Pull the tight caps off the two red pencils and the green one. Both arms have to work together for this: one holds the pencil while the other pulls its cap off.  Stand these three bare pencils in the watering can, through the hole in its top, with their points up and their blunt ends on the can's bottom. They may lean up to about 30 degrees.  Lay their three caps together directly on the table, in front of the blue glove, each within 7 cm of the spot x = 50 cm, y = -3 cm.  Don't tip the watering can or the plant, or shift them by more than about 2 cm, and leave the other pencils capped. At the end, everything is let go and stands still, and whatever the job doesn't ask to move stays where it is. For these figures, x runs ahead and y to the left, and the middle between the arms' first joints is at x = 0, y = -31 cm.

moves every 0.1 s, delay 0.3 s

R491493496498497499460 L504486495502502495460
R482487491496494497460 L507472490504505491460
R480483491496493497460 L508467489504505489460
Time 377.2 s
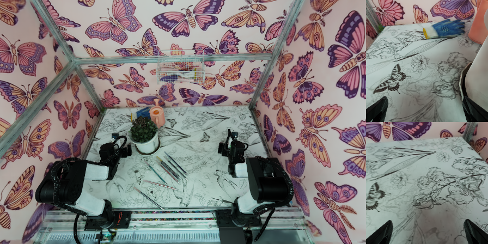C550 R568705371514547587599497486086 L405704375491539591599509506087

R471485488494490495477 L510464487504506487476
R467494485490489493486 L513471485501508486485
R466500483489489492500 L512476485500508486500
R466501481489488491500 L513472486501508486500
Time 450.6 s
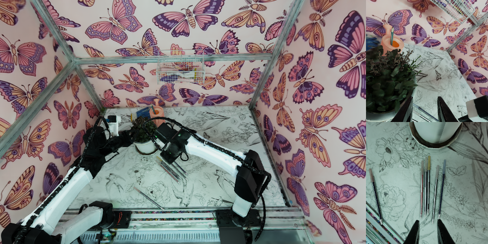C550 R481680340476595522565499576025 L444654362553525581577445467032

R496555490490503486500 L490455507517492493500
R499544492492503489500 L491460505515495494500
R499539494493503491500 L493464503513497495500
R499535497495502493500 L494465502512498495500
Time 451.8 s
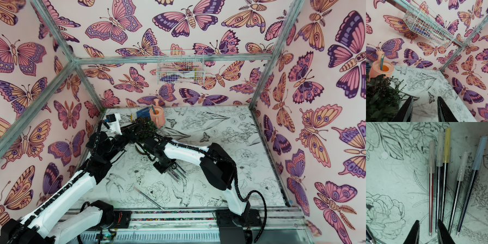C550 R475705337493599509567498574025 L447642363548502588574446460032

R505526494495501493500 L501502500
R506523494496501494500 L501502500
R507520493496501494500 L501502500
R507520493496501494500 L501502500
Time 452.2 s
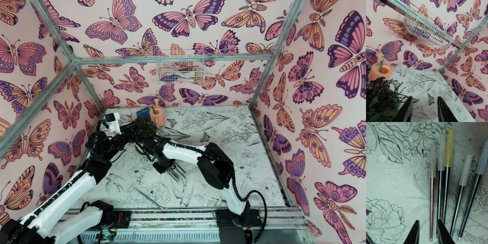C550 R473707338494599509567498574025 L447641363548501588574446460032

R508520493495501494500 L501503500
R508520493495501494500 L501502500
R508518493496501494500 L501503500
R507513494497501495500 L500503500
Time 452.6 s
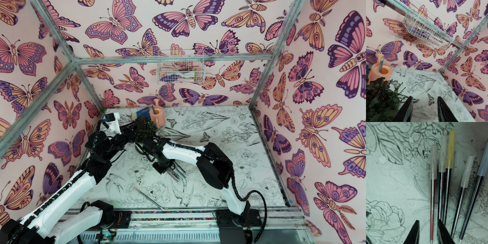C550 R473708338494599509567498574025 L447641363548501588574446460032

R506507495498501497500 L500503500
R505503497 L500503500
R505503498 L501502500
R504502498 L500502500
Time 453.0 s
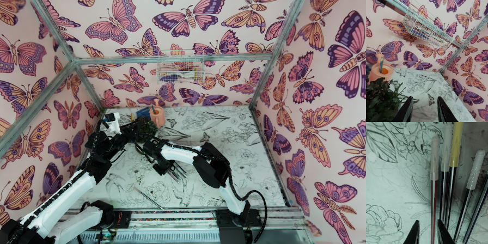C550 R474712337497600507568497573025 L447641363548501588574446460032

R503501499
hold
hold
hold
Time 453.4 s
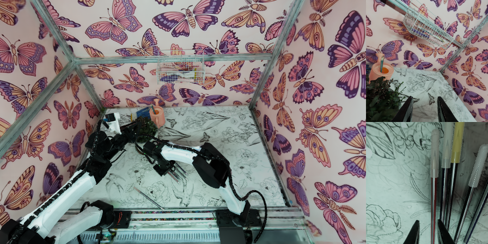C550 R475712336498600506568497573025 L447641363548501588574446460032

R500502501
R499505501
R499507501
R498508501
R498509501
R497508502
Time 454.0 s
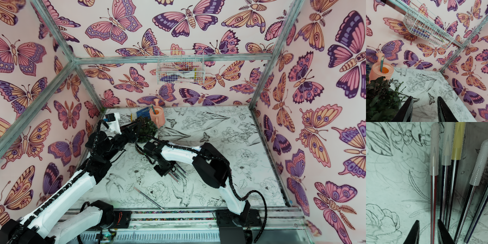C550 R475713336499600505568497573025 L447641363548501588574446460032

R497506502
R496504503
R496503502
R497503502
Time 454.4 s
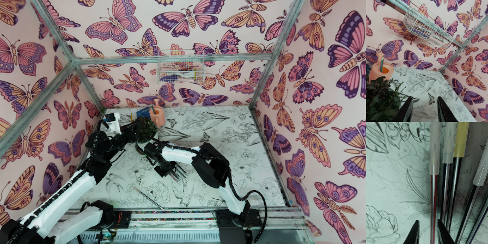C550 R476715336500600505568497573025 L447641363548501588574446460032

R497502502
R498501501
hold
hold
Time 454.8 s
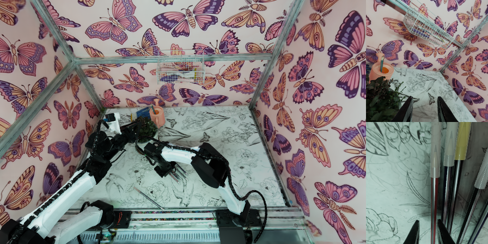C550 R475715336499600505568497573025 L447641363548501588574446460032

hold
hold
R500501500
R500503500
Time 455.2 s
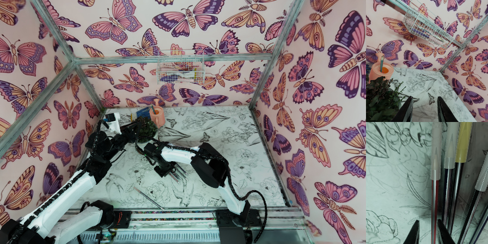C550 R475716336499600506568497573025 L447641363548501588574446460032

R499505500
R500506500
R501507499
R501506499
R501506499
R500505500
R501504499
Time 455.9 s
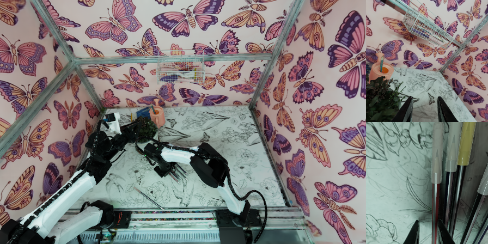C550 R475717336499600505568497573025 L447641363548501588574446460032

R501503499
R501502499
R501501499
hold
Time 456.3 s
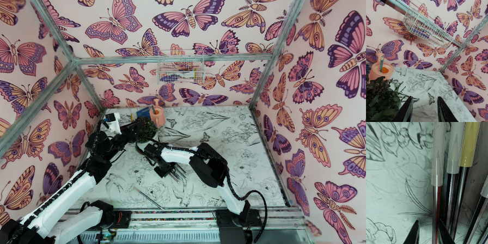C550 R475718336498600506568497573025 L447641363548501588574446460032

hold
R501501499
R501501499
R501502499
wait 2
R501501499500500500474
R501501499500500500474
R502502499500500499490
R502501499500500499495
R502501500500500499495
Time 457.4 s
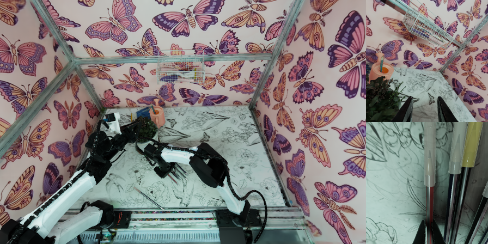C550 R474718336498600505568498573006 L447641363548501588574446460032

R502501499500500499495
R502501499
R502501499
R502501500
R502501499
R502501499
R502501500
R502501499
R502501499
R506487497500499500495
R509473495501499502495
R510467495501499503495
R509456499504499509495
R506447505507499515495
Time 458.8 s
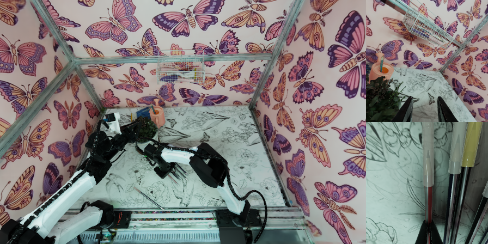C550 R475718335498600505568498573006 L447641363548501588574446460032

R506446512509500521495
R501448519511500527495
R499453525512500530495
R496455526513500531495
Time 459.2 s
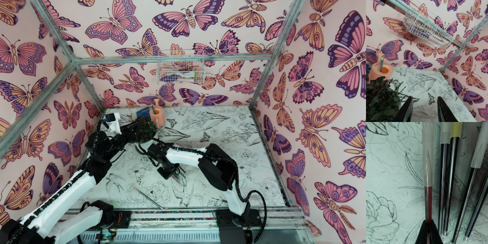C550 R481709333493599508568499573006 L447641363548501588574446460032

R492454526514499532495
R490451526515498533495
R490451525514498531495 L513508496499504500500
R489451524514497529495 L526515491499507500500
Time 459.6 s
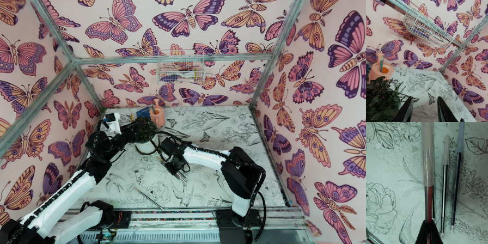C550 R486702337472595516570509570006 L447641363548501588574446460032

R488453522514497527495 L534520488500510500500
R490454520514497526495 L538523486500511499500
R492454519514497526495 L536519487501510499500
R493453519514497525495 L535514487503510498500
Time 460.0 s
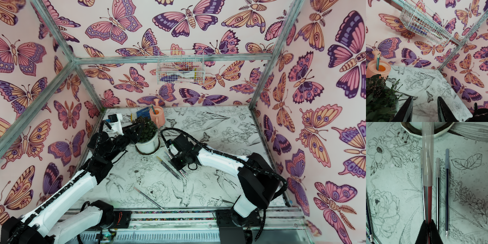C550 R488696342452585524569519570006 L454646361554503584572446456032

R493451520515497525495 L532510490503508498500
R492451519515497524495 L527507494503507497500
R493453517514497523495 L524504496503505497500
R493455515513497521495 L519502496503504497500
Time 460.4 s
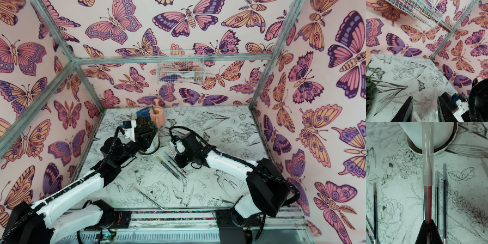C550 R490692345439574530566526570006 L465654357564505577566446448032

R492459512512497517495 L513500496503502498500
R493459511512498516495 L510498499502501498500
R495459511511498516495 L509499502
R497460511511499516495 L510500503501501498500
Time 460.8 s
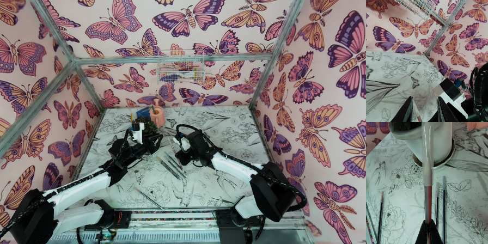C550 R490688348430563533562531572006 L472656356569504573563446444032

R498460512511499515495 L510499503
R497460511511499515495 L510495503502501498500
R497460511511499515495 L511492502502501497500
R498461510511499514495 L511491503502501497500
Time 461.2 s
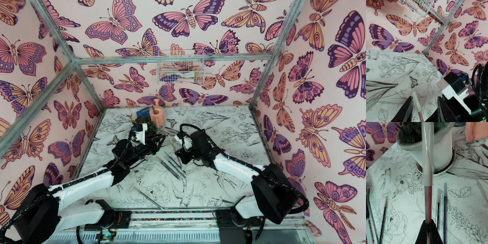C550 R490686349426557535560533573006 L474659356569505572562446443032

R497463508510499512495 L508488503503500497500
R496465507510499510495 L506486502503500497500
R496467506509499509495 L504485501503499497500
R497470506508499508495 L504486501503499497500
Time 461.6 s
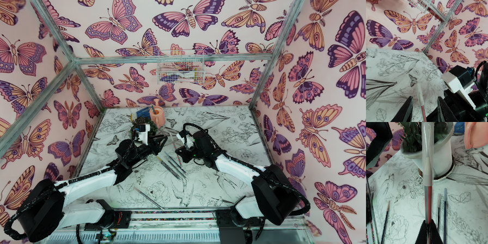C550 R490684350422551537558535573006 L477661357570506571562446443032

R498471505508499508495 L503486501503499497500
R498471505508499507495 L503486502503500497500
R498474504507499506495 L502488502502500497500
R498482503505499504495 L502493501
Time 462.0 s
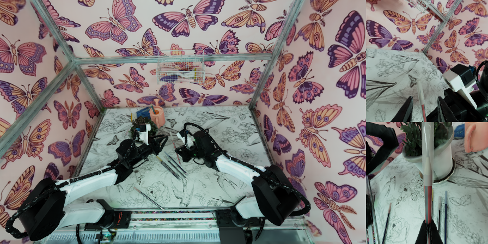C550 R490682351421548538557536574006 L477660357570505571562446443032

R498491503503499502495
R499495503
R499497502 L500502500
R499498502
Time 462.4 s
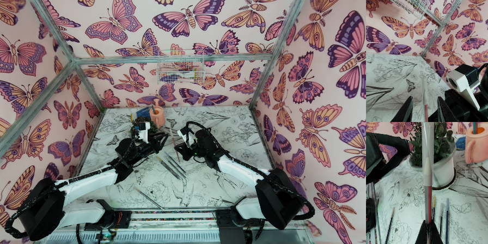C550 R490677351418542540555534576006 L478657357570501571560446441032

R499498502
R499499502
hold
R500502500
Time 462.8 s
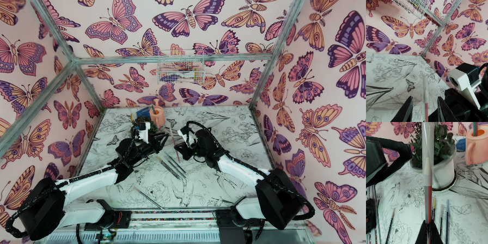C550 R489676352418541540554534577006 L478657357570501571560446442032

R500503500
R500503500
R500503500
R500503500
R500503500
R500502500
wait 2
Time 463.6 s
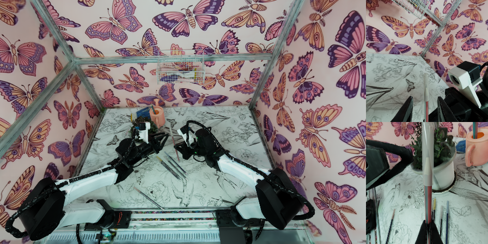C550 R489675352418541540554534577006 L478657357570501571560446442032

hold
L509501506501500501500
L518502513502501502500
L521501516502501502500
L519497515504500501500
L511492509505500499500
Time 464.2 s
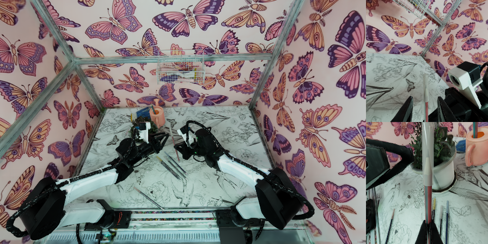C550 R489676352418541540554534577006 L480658359571503571561445442032

L507491505505500499500
L503492502504499499468
L502492501504499499468
L502493501504500499487
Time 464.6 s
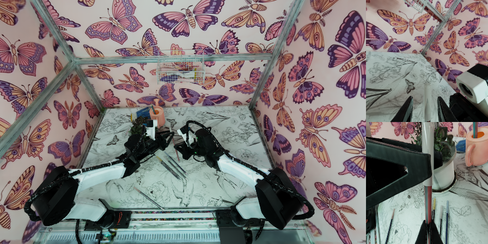C550 R489676352418541540554534577006 L484660362571504570561446442032

L501494502504500500493
L501494502503500500493
L500494501503500500493
R500501499499500500517 L500495501
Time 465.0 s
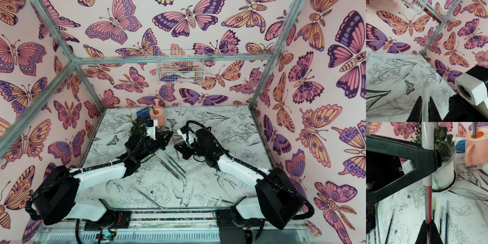C550 R489676352418541540555533577006 L485659362571503570561446441008

R500501499499500500517 L500496500
R500501499499500500513 L500496500
hold
L500504500
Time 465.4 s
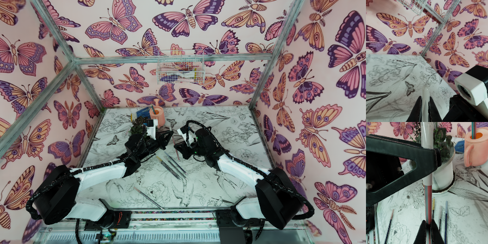C550 R490676353419542541555533577021 L485658363571501570561448440008

L500504500
R498494503 L500504500
R497489507 L500504499
R495485510 L500504500
R496487508 L500504500
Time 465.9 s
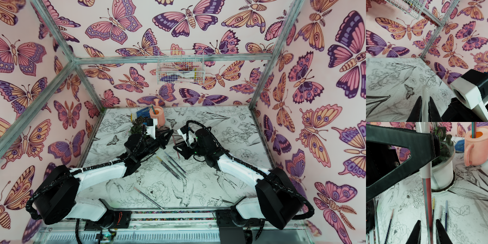C550 R490676353419542540555533576021 L485657363571500571561449439008

R497492506 L499504500
R498496504 L500504500
R498496505 L500503499
R498495505 L500502499
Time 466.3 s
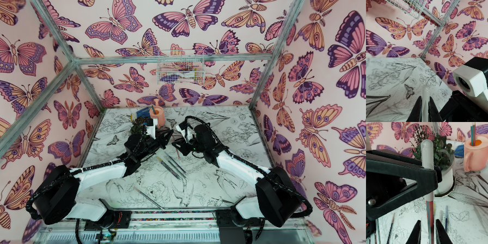C550 R488671355418541541555533577021 L485657363571500571561449439008

R499493505
R499495504
R500496503
R499498502
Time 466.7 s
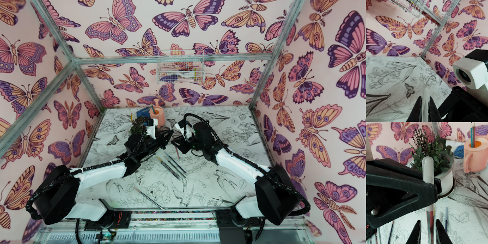C550 R487669357419542541555533576021 L485657363571501570561448440008

hold
hold
hold
hold
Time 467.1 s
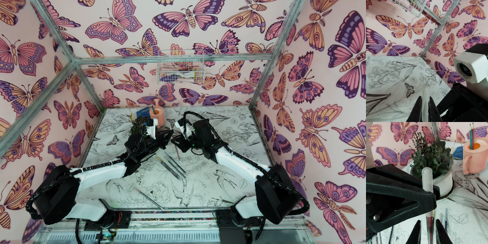C550 R487668357419542541555533576021 L485658363571502570561448440008

R500500501500499501478
R500500500500499501478
R500499500500500501492
R500498500500500501495
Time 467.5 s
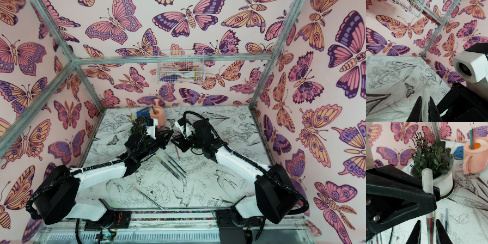C550 R487668358419542540555534576008 L485657363571502570561448440008

R500498500500500501495
R500499500500500501495
R502511494495500498495 L496485503505498496493
R504523489491499495495 L493472506509496494493
R504526488489499494495 L492468506510495493493
R506533484487499493495 L491459507512494491493
R507538482485499491495 L488452508514493490493
R508542480483499490495 L487446509515493488493
R509544479482499490495 L486443510516492488493
R510547478481499489495 L485439510517492487493
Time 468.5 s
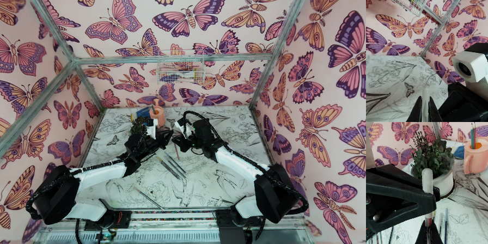C550 R487668357418542539554534577006 L485658363571502570561448440008

R511548477481499489495 L483436511518491486493
R511550476480499488495 L483433511518491486493
R512552475479499488495 L482430511519491485493
R512552475479499488495 L482430511519491485493
R511551475480499488495 L482430511519491485493
R511551475480499488495 L482430511519491485493
R511551475480499488495 L482430511519491485493
R512554474479499487495 L481429511520490485493
R513558471477498486495 L481429510520490485493
R514563469475498485495 L482434508519491485493
R515566468474498484495 L483439507517491486493
R515568467473498484495 L483441506517492486493
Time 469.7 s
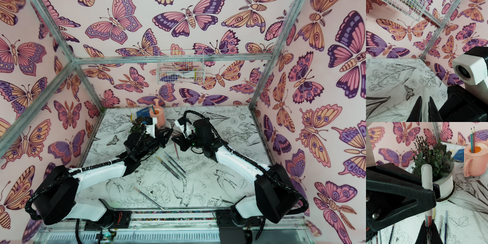C550 R486666359417539540554533578006 L484654364570499571561448439008

R515568467473498484495 L483442506517492486493
R515569467473498484495 L484443506517492486493
R515569467474498484495 L484443506517492486493
R515569467474498484495 L484443506516492487493
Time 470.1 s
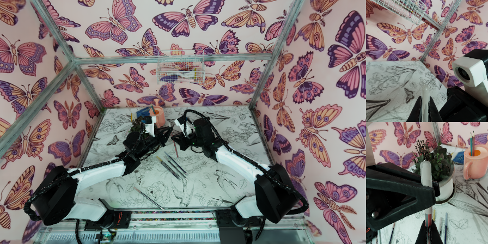C550 R486665359417539541553533578006 L484653364570498572561448439008

R515569467474498483495 L484444505516492487493
R516570467474498483495 L484445505516492487493
R516570467474498483495 L485446505516493487493
R516570467474498483495 L485446505516493487493
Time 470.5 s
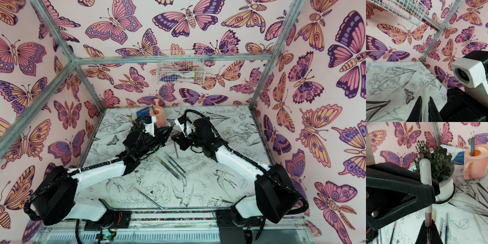C550 R486665359417538541553533578006 L484652365569497572561448440008

R516570467474498483495 L485446505516493487493
R516570467474498483495 L485447505516493487493
R516570467474498483495 L485447504516493487493
R516570467474498483495 L486449504515493488493
R515565470476499484495 L490458500513496490493
R509536480486499490495 L507501493502503499493
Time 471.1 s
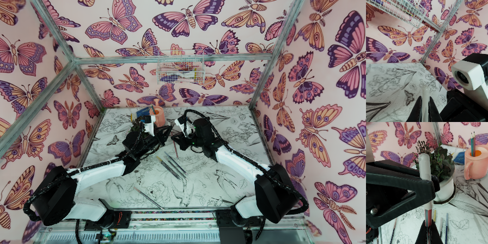C550 R486667358417541539553535577006 L482649366567493574561449440008

R504517487493499495495 L517538499492506507493
R502510491497499497495 L518545502489506510493
R501508493498499498495 L517543502490506510493
R500507494498499498495 L517540502490506509493
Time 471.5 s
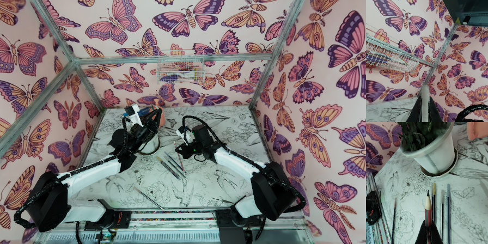C550 R491683350424559527559544568006 L474624367554463576559452435008

R500506494 L516538502491506509493
R499506494499498499495 L517537502491506509493
R499505495 L517538503490506509493
R498502497 L517539503490506509493
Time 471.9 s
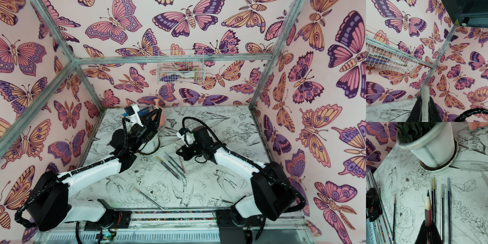C550 R492685349425562525559545567006 L474623367554462575558452434008

R498501498 L518540503489506510493
R498501498 L518540503489506510493
R498500498 L518540503489506510493
R498500499 L518540503489506510493
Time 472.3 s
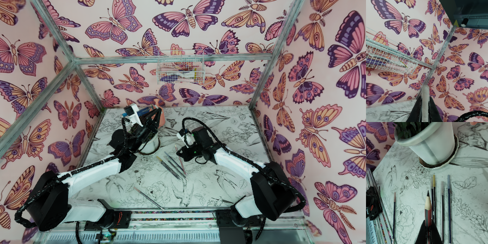C550 R492686348426563524560545566006 L474622367553461575558453434008

R498500499 L516539504489505509493
L514536504490504509493
L510530502492503507493
R499498502 L507520500495502505493
R499498502 L504511499497501502493
R499498501 L502503499
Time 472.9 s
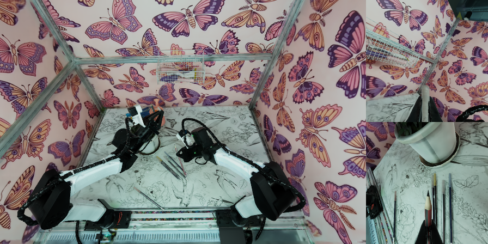C550 R492687347426563523559545567006 L476630368558470576559452436008

hold
L499498500
L498498501
L498498501
